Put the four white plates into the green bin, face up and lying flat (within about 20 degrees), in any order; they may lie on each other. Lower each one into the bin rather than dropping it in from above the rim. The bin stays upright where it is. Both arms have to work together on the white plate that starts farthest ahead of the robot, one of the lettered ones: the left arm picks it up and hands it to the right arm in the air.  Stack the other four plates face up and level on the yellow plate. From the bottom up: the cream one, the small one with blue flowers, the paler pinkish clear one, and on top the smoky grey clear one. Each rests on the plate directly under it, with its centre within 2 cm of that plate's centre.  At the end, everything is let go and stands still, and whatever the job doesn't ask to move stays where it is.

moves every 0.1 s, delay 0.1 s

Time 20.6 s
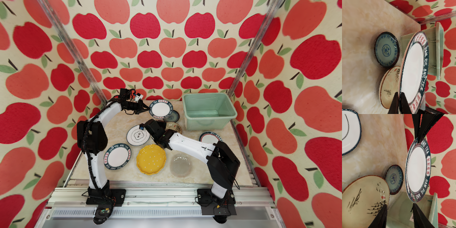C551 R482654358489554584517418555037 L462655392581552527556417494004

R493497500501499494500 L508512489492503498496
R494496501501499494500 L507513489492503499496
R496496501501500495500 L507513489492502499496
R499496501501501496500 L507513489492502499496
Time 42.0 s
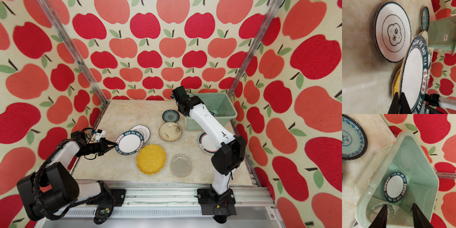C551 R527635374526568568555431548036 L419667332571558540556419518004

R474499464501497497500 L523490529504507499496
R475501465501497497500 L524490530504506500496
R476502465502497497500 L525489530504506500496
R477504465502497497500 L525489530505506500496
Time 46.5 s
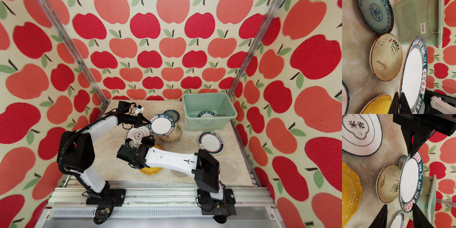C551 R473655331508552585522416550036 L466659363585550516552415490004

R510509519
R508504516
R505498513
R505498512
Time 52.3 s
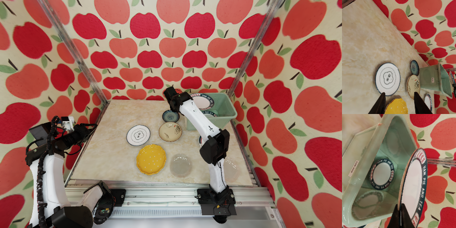C551 R537635380556560558546420539005 L396630336523549584562426526040

R531529517489509505497 L483507489498490501500
R531532515489508505497 L486507492498492500500
R531534514489508506497 L488507494498494500500
R529536514490508506497 L492508496497496499500
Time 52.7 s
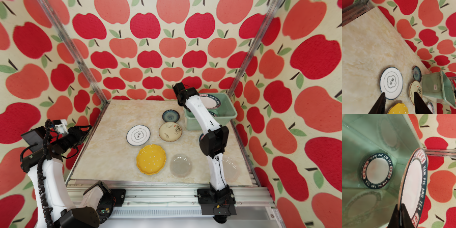C551 R549639386560564548552423536005 L392629333516548586561426530040

R528538515491508507497 L495509497497497499500
R525543513491508508497 L497509498497498499500
R523547512492508509497 L497508499498498500500
R516553509494507510497 L497508499498498500500
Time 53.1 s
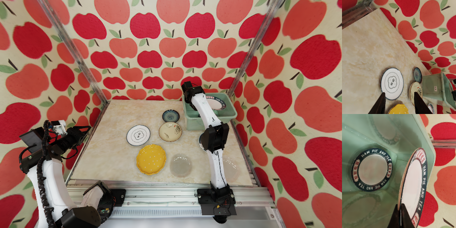C551 R561646391562568539559426534005 L391629333515548586560426531040

R510557508496506510497 L497508499498498500500
R502557506498505510497 L497506499
R497550506500503510497 L497504500
R494541506504503509497 L498502500
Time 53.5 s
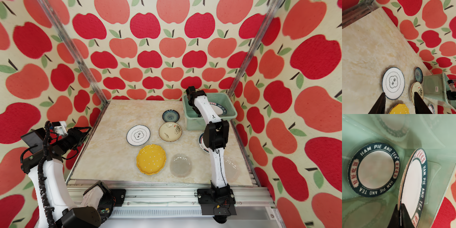C551 R565661391562572532564430533005 L391631332514550586559426533040

R494536505505502509497
R495522504505502508497
R495514504506501508497
R496508505507501507497
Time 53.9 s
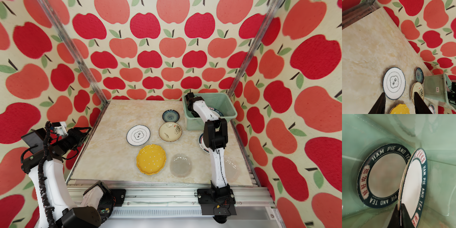C551 R565672392560573533566431530005 L391632332514550585559427533040

R496512502506501507497
R497513501505501507497
R496512501504500506497
R497508501504500506497
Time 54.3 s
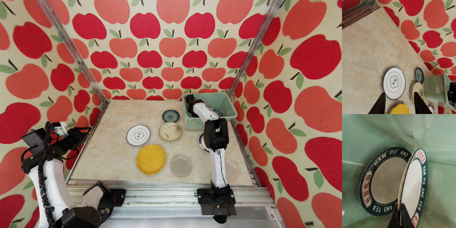C551 R565677392560572535567431528005 L391632332514550585559427533040

R496506501504500506497
R496502501504500506497
R496503500503500506497
R497505500503500506497
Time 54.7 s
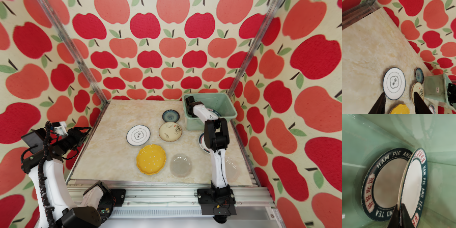C551 R565679393560571537567431526005 L390631332514550586559427533040

R497504499502500506497
R497502499501500506497
R496500500501500506497
R496499499501500505497
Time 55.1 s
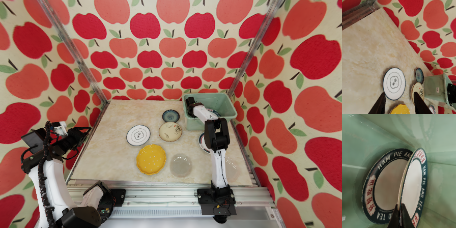C551 R565680393559571537567431525005 L390631332514550586559427533040

R496499499501500505497
R496499499501500505497
R496499499500500505497
R498500498500500503497
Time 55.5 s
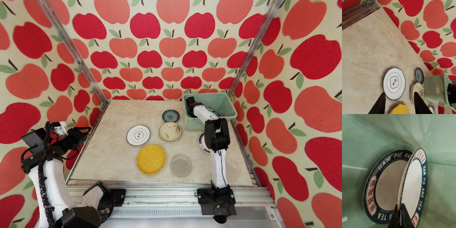C551 R564680393557573538569432525005 L390631332514550586559427533040

R499501498
R500501498
hold
hold
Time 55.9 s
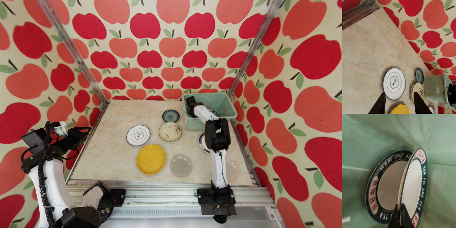C551 R564680393556574538571434524005 L390631332514550586559427533040

R501501498
hold
R500501499499500500536
R500500500499500500536
R500500500500500500524
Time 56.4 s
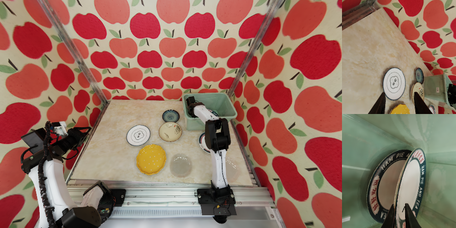C551 R564680392556574538571434525039 L390631332514550586559427533040

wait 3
R498500502500499501500
R496499502500498503500
R493493504500497505500
R490486505500496507500
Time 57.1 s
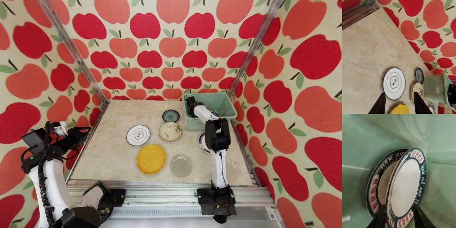C551 R564680392555574538571434525039 L390631332514550586559427533040

R490475507501495507500
R490466507502495506500
R489460505502494503500
R488459502501494502500
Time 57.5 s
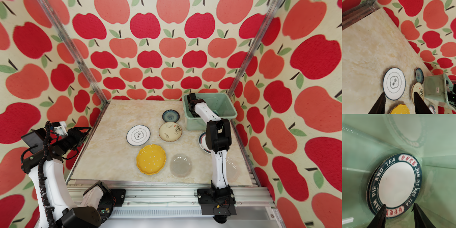C551 R562668395551575543574437523039 L390631332514550586559427533040

R483462498500493500487
R479464495499492499487
R474467491499492498493
R470467490499491497500
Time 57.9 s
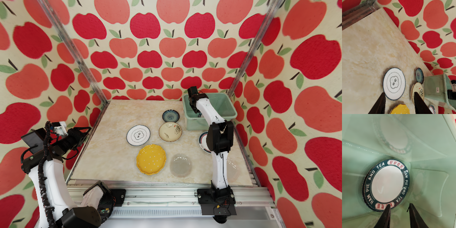C551 R559657395549573547573436524027 L390631332514550586559427533040

R467468487500492496500
R468469486500492495500
R466473483500492495500
R464476482500492495500
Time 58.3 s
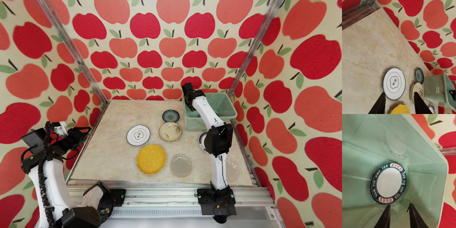C551 R549646392547571553569433528027 L390631332514550586559427533040

R470483485499494496500
R468487486500494497500
R467489485500494497500
R463492483500494497500
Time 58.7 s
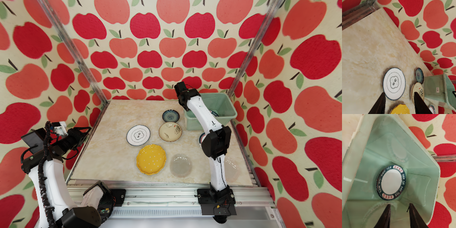C551 R539640387545569557565431532027 L390631332514550586559427533040

R457493482500493498500
R456494482501493498500
R458498482500494498500
R459504482500494498500
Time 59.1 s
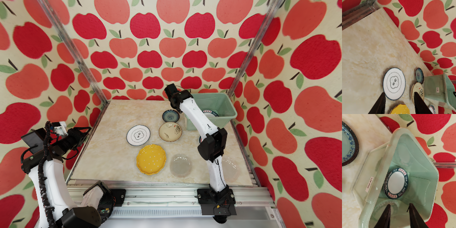C551 R525637381541568562560430537027 L390631332514550586559427533040

R458508483500495498500
R458513484499495497500
R458517484498494497500
R457522485498494496500
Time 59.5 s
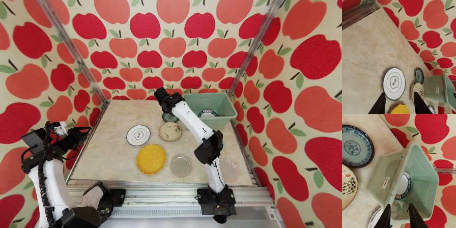C551 R512634375535566566558429540027 L390631332514550586559427533040

R457529486497494495500
R455533486497494495500
R455533485497494495500
R456532485498494495500
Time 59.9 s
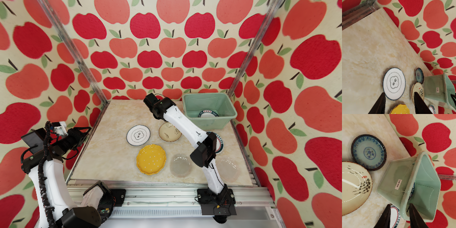C551 R500638369531566569554428544027 L390631332514550586559427533040

R457531484498494495500
R457531483499494495500
R457532484499494495500
R458534483499494495500
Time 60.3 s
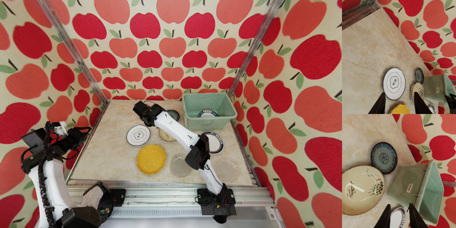C551 R487642363526565571549427548027 L390631332514550586559427533040

R458534482499494495500
R459535482499494495500
R458535481499493496500
R459536480499493496500
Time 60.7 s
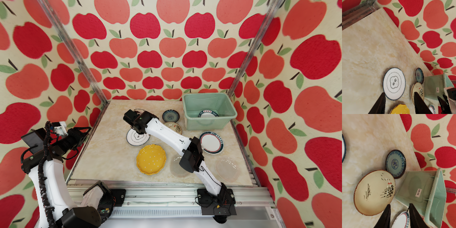C551 R476647357522564573545427551027 L390631332514550586559427533040

R459537480500493496500
R458538480501493496500
R458539480501492496500
R466534485501494497500
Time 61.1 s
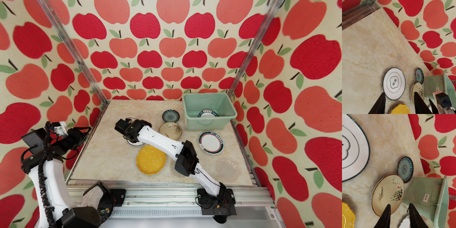C551 R464654350516564575539426555027 L390631332514550586559427533040

R467534485501494497500
R466536484501493497500
R462540482501492496500
R459544478501491495500
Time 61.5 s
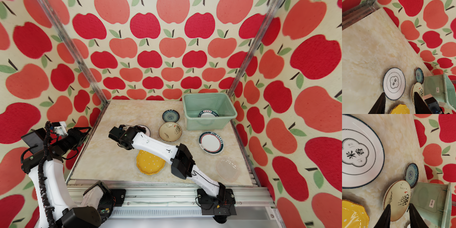C551 R456658345511563577536426556027 L390631332514550586559427533040

R459546477501490495500
R461546478501490494500
R464545482501490495500
R467545485502491495500
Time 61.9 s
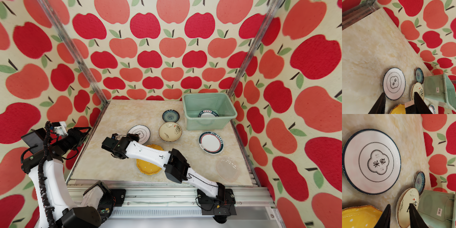C551 R445667338504562578531425558027 L390631332514550586559427533040

R473541489502492494500
R478540491501493494500
R481539492501494494500
R483536494501495495500
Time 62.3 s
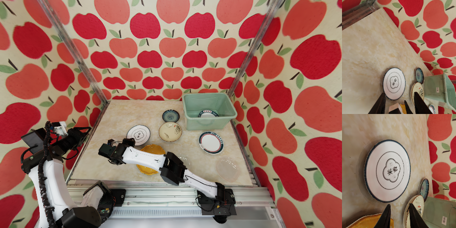C551 R439673336500561579526424559027 L390631332514550586559427533040

R485532494501495495500
R487530494501496495500
R488529495501496495500
R488530495501496494500
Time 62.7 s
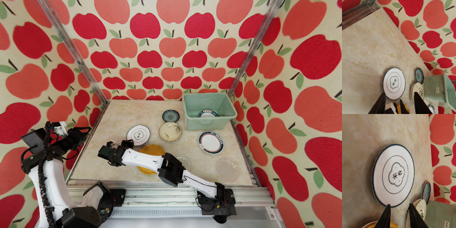C551 R436676336498561579525423559027 L390631332514550586559427533040

R489532495501496494500
R490532495501496494500
R491532495500496494500
R493530495500497494500
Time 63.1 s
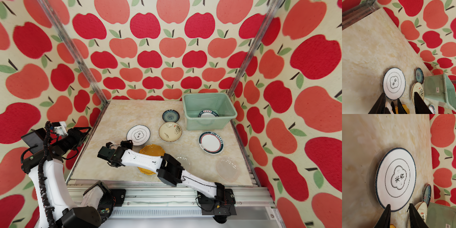C551 R434677336496560580524423559027 L390631332514550586559427533040

R495531495500497494500
R495529495500497494500
R496527495500498494500
R497526494500498494500
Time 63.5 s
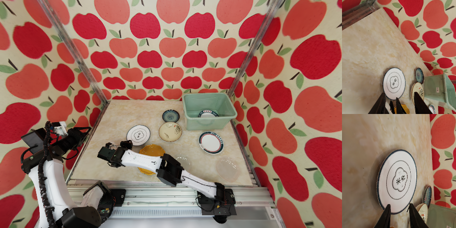C551 R434678336496560580523423559027 L390631332514550586559427533040

R497526494500498494500
R498524494499498494500
R499516496499499496500
R500507499
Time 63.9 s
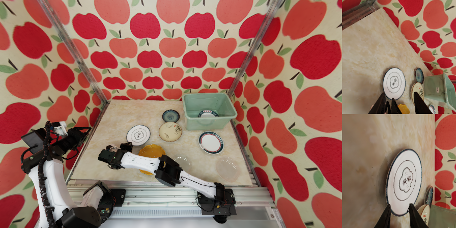C551 R433685334498561580518422560027 L390631332514550586559427533040

R500497501
R500493502
R500495502
R502498501
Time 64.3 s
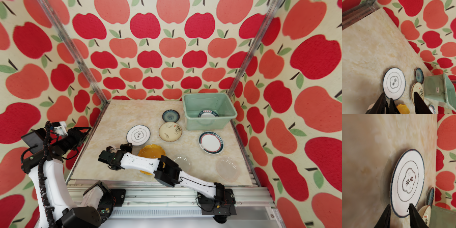C551 R433685334497560580518422560027 L390631332514550586559427533040

R502500501
R502501501
hold
hold
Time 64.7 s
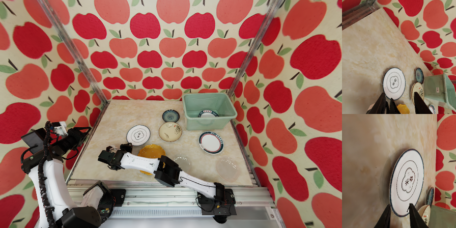C551 R433685334498561580518422560027 L390631332514550586559427533040

hold
R501509502
R502517505
R502522508
R501518511
R499509515501500504500
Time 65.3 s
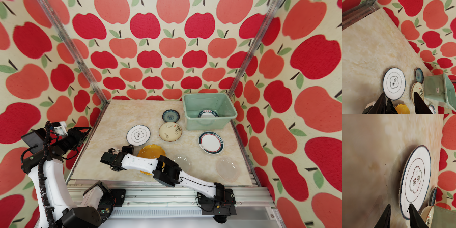C551 R434692335500561579515422560027 L390631332514550586559427533040

R500507516501500504500
R499501515501499504500
R501503513499499503500
R502503512498499502500
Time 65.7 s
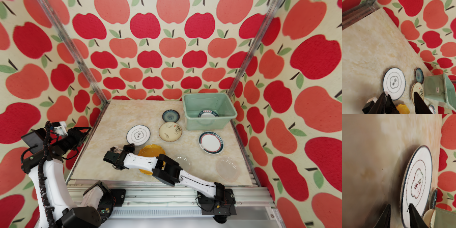C551 R434694338499558581517420557027 L390631332514550586559427533040

R502504511497499502500
R503504508496499501500
R502504505496499501500
R502504503496499500474
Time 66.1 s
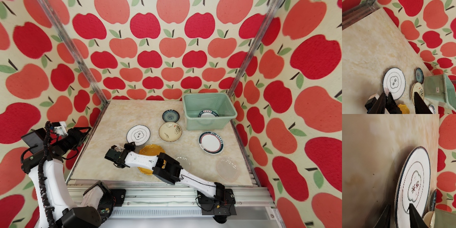C551 R434694341498557582518419556027 L390631332514550586559427533040

R502504502496499500474
R502504502496499500491
R502505501496499501500
R502505501496499501500
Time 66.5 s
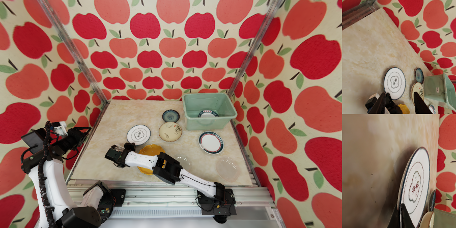C551 R435694341499557582517419556005 L390631332514550586559427533040

R501504500496499502500
R501496499496499502497
R500487498496499501497
R505478501497501501497
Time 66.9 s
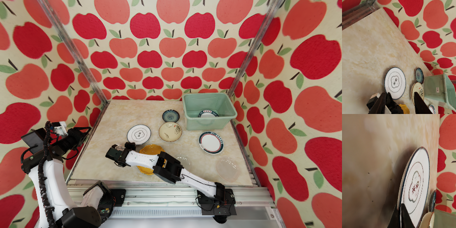C551 R435693342498559581517421558005 L390631332514550586559427533040

R511469505498503500497
R516462507500505500497
R518455510502506501497
R512458508504505502497
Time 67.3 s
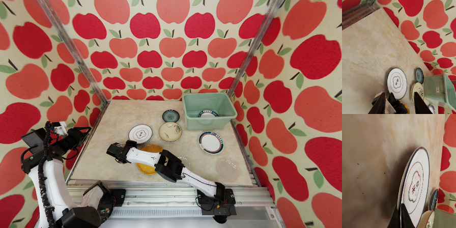C551 R440691343502564577516424563005 L390631332514550586559427533040

R504460504506503503497
R497461502508502505497
R493461500509501505497
R493461500509501506497
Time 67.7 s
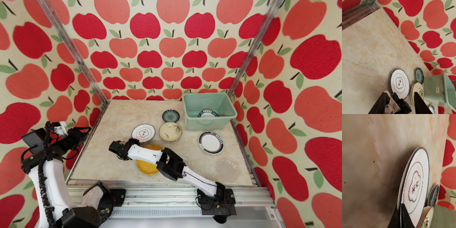C551 R443690345504566575516426565005 L390631332514550586559427533040

R493461500509501506497
R494463503509501505497
R495470503508501504497
R497482503507501502497
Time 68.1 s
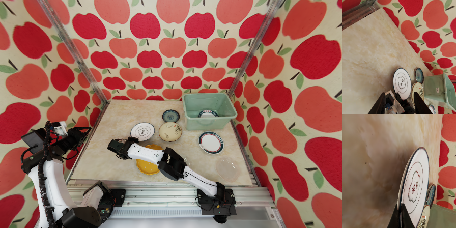C551 R441682345501564577520424562005 L390631332514550586559427533040

R499494502505501500497
R500501502503501499497
R501504502
R501505501
